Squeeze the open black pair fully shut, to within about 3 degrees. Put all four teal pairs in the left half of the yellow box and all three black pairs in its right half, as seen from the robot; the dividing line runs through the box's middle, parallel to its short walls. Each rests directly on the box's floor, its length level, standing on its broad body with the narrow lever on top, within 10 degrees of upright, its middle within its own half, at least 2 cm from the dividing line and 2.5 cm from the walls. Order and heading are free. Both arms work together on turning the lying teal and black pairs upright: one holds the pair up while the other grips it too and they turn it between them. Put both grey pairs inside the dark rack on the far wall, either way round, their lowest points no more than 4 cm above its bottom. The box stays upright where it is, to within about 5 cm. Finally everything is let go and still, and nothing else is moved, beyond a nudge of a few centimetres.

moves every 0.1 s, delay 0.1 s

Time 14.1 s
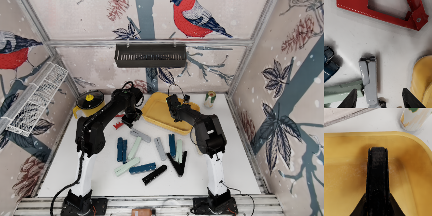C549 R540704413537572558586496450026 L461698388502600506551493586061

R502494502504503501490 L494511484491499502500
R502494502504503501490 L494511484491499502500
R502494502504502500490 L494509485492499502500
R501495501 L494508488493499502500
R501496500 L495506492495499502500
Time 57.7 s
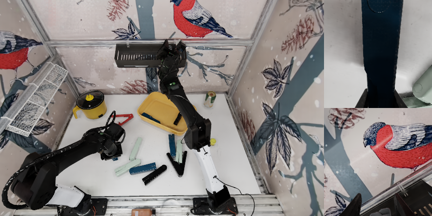C549 R513604445513466593584554508044 L438706341497599516596499526028

R513512502 L500482501505528498490
R518497495 L502482502505529498490
R512491484503500502500 L502483502505529498490
R504493476503499502500 L503484503505529497490
R498497469500496502500 L503484504506529497490
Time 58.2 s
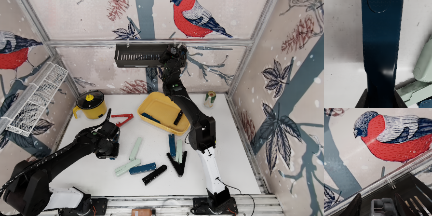C549 R518606444514468594585553505044 L438702342504598518600496497028

R496499464498494502500 L503482505507530497490
R491503460493488503500 L504482506507530496490
R488507458489483505500 L505481507507530496490
R485517461485479505513 L506480508507530496490
R482530466482477505513 L507478509508531495490
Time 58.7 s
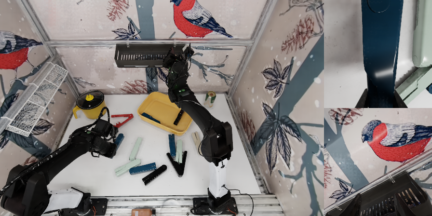C549 R520599425503474596582555513050 L437700343514598517592494462028

R478546472478477504507 L508477511509531495490
R477557477476477503500 L508478511508531495490
R475563479475476502500 L508479510508531495490
R475562478475476502500 L508480510507530495490
R476560477476477502500 L508481509507530495490
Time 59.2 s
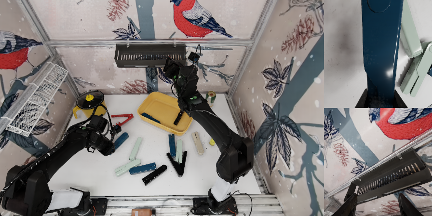C549 R515606412478491597576561523057 L437696346523596517576493435028

R477558476476477503500 L508481509506531495490
R479558476476477503500 L508481509507531494490
R479558476476478503500 L508481508506531494490
R478559476476478503500 L509482506506531494490
R477559475476477503500 L509481506506531494490
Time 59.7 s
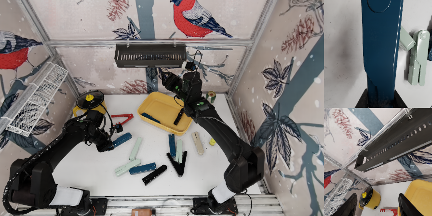C549 R508619401451511587566569529057 L437693349531595511549494413028

R478558475476477502500 L508481505506531494490
R479557475476478502500 L508481505506530494490
R478555474476478502500 L508481504506530493490
R478555473476478503500 L508482503505530493490
R478555473476478503500 L507482502505530493490
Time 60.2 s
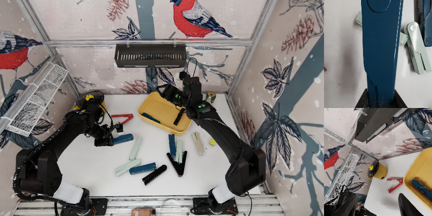C549 R500632391429526565556578529057 L437690353537593504516498401028

R478558475476478502500 L507481501504530494490
R476560475475477501500 L508481500504530493490
R474564476474477501500 L507481499504530493490
R474566476474477500500 L507484496502521494490
R474563474475477500500 L506487494501513495490
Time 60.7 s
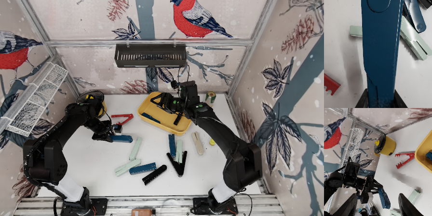C549 R492645380412534533543587525057 L438686357539592495479503402028

R474560473476477500500 L507488493500507495490
R472556471476476500500 L507489494499504495490
R470552470477475501500 L507489496499502496490
R470547470478475501500 L506489497499501496490
R470543470479476502500 L505491497500500496490
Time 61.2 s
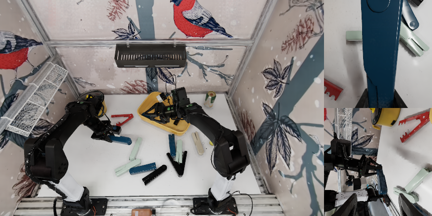C549 R484660372407537503537592514057 L438685355540591493473504404028

R470541469479476502500 L504495497
R479534476483482501500 L503497498
R480531477483484500500 L501498499
R482528478484485500500
R480527479484485500500
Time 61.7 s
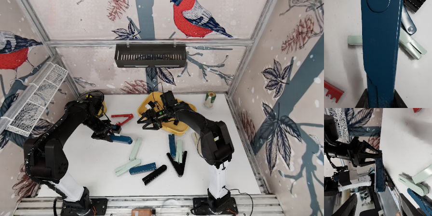C549 R474667365408532475531595507057 L439684355543590492473504404028

R485528481486488499500
R488528482487491498500
R490525485488493498500
R488522487489494498500
R488523488490495498500
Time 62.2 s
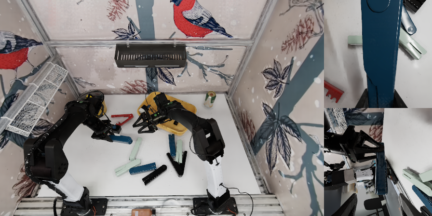C549 R469670361411528463528596504057 L439684355543590492473504404028

R488524489490495497500
R489524490490495497500
R489525491489496497500
R491525490490496497500
R493524491490497496500
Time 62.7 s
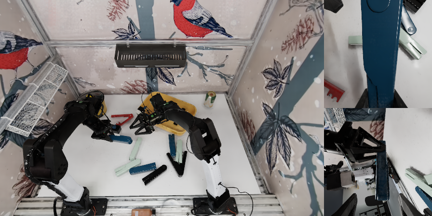C549 R466671358413526458527596503057 L439683355543590492473505404028

R495523493491497496500
R496523495491498496500
R496523495491498496500
R497523495491498496500
R497523495491498496500
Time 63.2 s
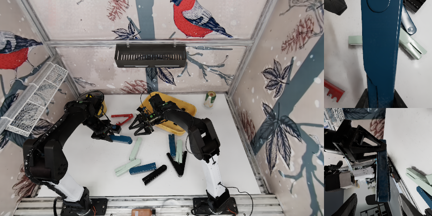C549 R465671358413526457528596502057 L439683355543590492473505404028

R498520495493499497500
R499512496496499498500
R500504497
R500502498
R500502499
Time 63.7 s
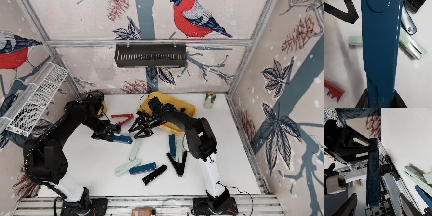C549 R464676357415525454530595496057 L439683355543590492473505404028

R500502499
R501502499
R500502499
hold
hold
hold
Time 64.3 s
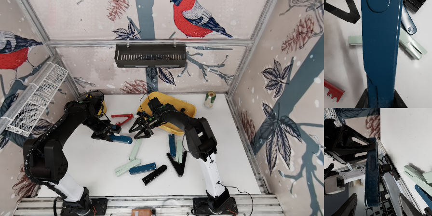C549 R464676356415525454531595496057 L439683355543590492473505404028

R487500494
R473501488
R475499488
R473493491503501501500
R472489494505502502500 L502499502
R478489497505503501500 L502498501
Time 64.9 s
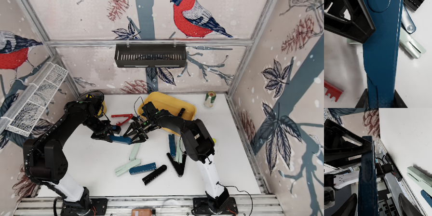C549 R457680351416524451532595492057 L439684355542590492473504404028

R485489502505504501500 L502498500
R494489507505504501500 L502498500
R498489509505504501500 L502498500
R499489508505504501486 L501498500
R500490508505503501486
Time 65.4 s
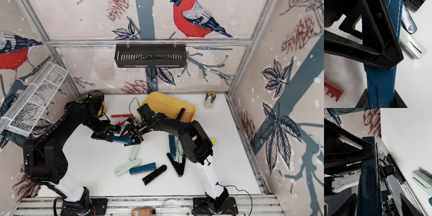C549 R452680349416524451532594492054 L439684355543590492474504404028

R500490507505503501480
R500490506505503501487
R501492505504502501485
R501496504502502500491
R501497502501501500481
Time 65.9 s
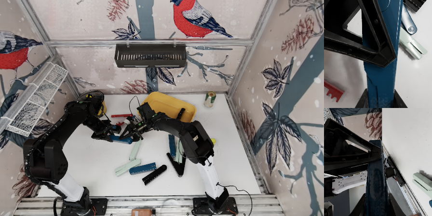C549 R451678350415525453531595495027 L439684355543590493474505404028

R501497501501500500482
R501498501503500499482 L500500499502499500490
R500498500506499499490 L500500500505498499490
R500499500512496497490 L500501500511496497490
R500501501517495494490 L500502500516495495490
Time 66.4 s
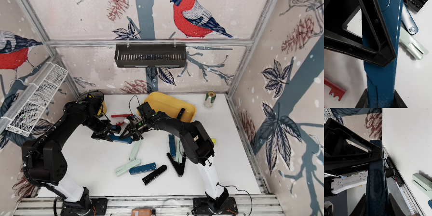C549 R452677350416527454531595499026 L440683355544590496474509404028

R500502502520494493490 L500503501519494494490
R500506503521493493490 L500507504520493495490
R501509504520493493490 L500510506520493495490
R501510505520493493490 L500511507520493495490
R500509506521493494490 L499510507520493495490
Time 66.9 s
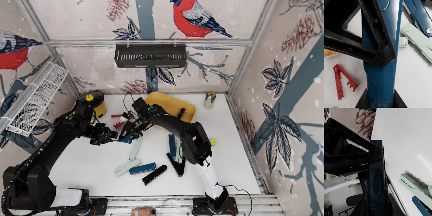C549 R452675348423547457539588528026 L440681354552582524485537408028

R499508506521492494490 L499510507520493495490
R499508506521492494490 L498509507521493496490
R498508506522492494490 L498509508521493496490
R498508506522492494490 L499509507521494496490
R498507507523492494490 L500509507521494496490
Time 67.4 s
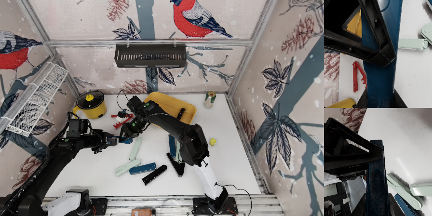C549 R452676348432565466543573554026 L440681354556566550498561421028

R498506508523492494490 L499508507522494496490
R497506507524492495490 L498508507522493497490
R497504508522493495490 L498506508520493497490
R498502509521494496490 L498504509519493498490
R499498509516496498490 L498501509515495500523
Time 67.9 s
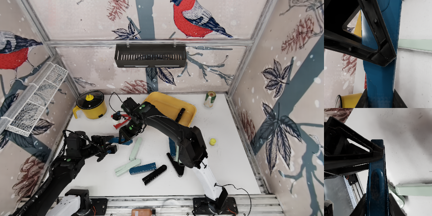C549 R452678348441578477542553574026 L440683354556546569510578439028

R499496509512497499490 L498499508510497501523
R498494508508498501490 L498497508507498502518
R496493504505498502490 L498495509507497502500
R496493501503498503490 L494495505506497502500
R496493500502498503490 L491494502505496502500
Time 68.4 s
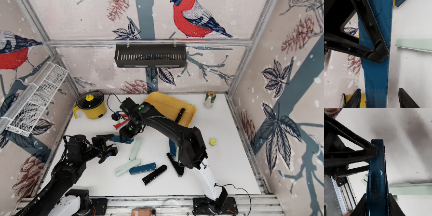C549 R453679351445582485543543580026 L441683354556541572511582444050

R502496508502500503490 L488493496505497502500
R508500516502502502490 L485493490503497501500
R516500527503508501490 L486497487501498501510
R524502536504513498490 L489500486498500501510
R521505530503512497490 L494505489497501501505
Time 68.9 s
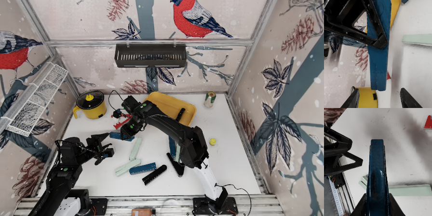C549 R455678355443582490543540580026 L436678352552536577512586451057

R520503530504514497490 L497506494497501500500
R521502531504516496490 L500503498
R521502528503516496490
R522499533504518496490 L499499502
R525497538504520496490 L499498502
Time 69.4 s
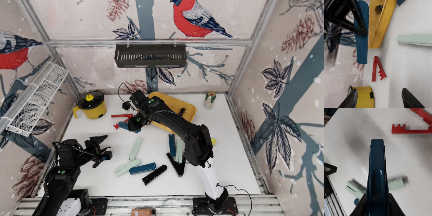C549 R463676367445584505557533575026 L435679349553539575512584448060

R524498536504519496490 L499498502
R523496538505520496490 L498498502
R523494539506521497490 L499498502
R520494537505519497490 L499498502
R522498539505520497490 L500498502
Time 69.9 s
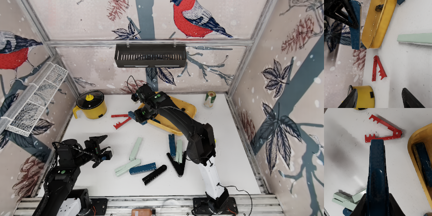C549 R473672382453585524574524563026 L435679349553539575512585448060

R523501542505521496490
R522511538503519495490
R523517541503520495490
R523525543502521494490
R520527541501520494490
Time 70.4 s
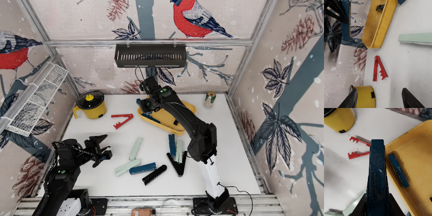C549 R481667394461582542586516548026 L435679350553538576512585449060

R520528545502521495490
R521529545503521495490
R520529541503520495490
R520534542504521495490
R519537543505522496490
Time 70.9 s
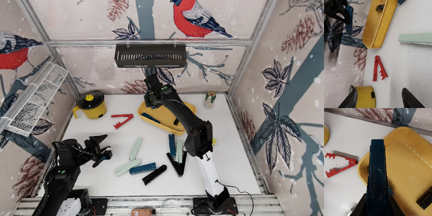C549 R488670407474581553594510531026 L435679350553538576512585449060

R517537540505520496490
R516542541505521496490
R515545541506522496490
R513544536506521497490
R510548530506521497490
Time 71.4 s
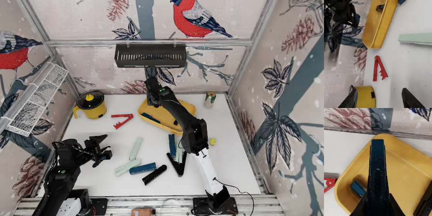C549 R493681420491577563599503510026 L435679350553538576512585449060

R508546526506520497490
R506545523506518497490
R506544519504516497490
R503539514504513497490
R501533511503511498490
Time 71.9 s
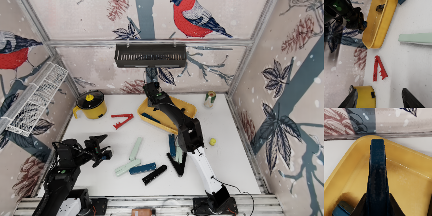C549 R496691426504574567600500495026 L435679350553538576512585449060

R499529509503509499490
R498529507502507499490
R497531506501506498490
R498532505501506498490
R498534505500506498490
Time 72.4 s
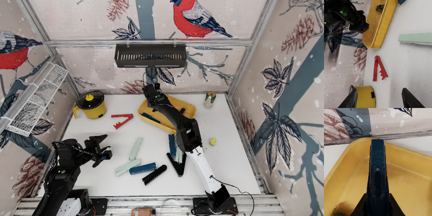C549 R496693429508571569599500488026 L435679350553538576512585449060

R498532503500506498490
R498530502500505498490
R499527501500504498490
R499524501500504498490
R500525500499504498490
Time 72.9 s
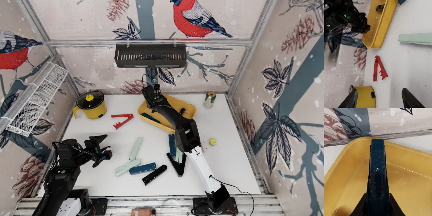C549 R495695430510570570599500486026 L435679350553538576512585449060

R500526499498504497490
R500526499498503497490
R499524499498503498490
R500516499
R501506500
